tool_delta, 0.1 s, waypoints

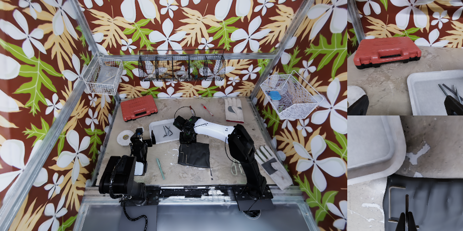R 69 839 418, -5 100 6, 100 6 -6, 2. L -196 767 454, -6 18 98, 100 -3 7, 94. Camera 892, -1 79 61, 100 2 0

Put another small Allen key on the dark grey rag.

R481488501496495508498 L500500500
